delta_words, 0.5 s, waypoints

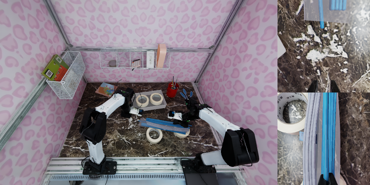R 258 768 361, -49 87 7, 16 2 99, 4. L -69 770 414, 14 99 -3, -16 -1 -99, 18. Camera 871, 0 77 64, 100 0 0

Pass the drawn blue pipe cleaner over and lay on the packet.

R left 1 down 15 near 5 tipaway 1 close 4 L left 3 down 3 away 1 cw 1 open 1
